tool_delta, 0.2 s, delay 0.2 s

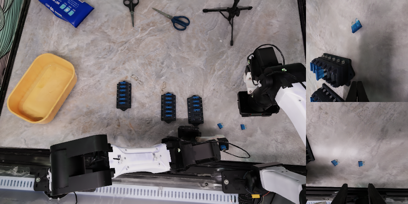R 271 738 207, 3 100 -1, 100 -3 1, 30. L 115 824 162, 32 75 58, 7 59 -81, 0. Camera 845, -3 95 31, 100 3 0

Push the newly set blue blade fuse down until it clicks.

R500500500500500500499 L506487496504504496500
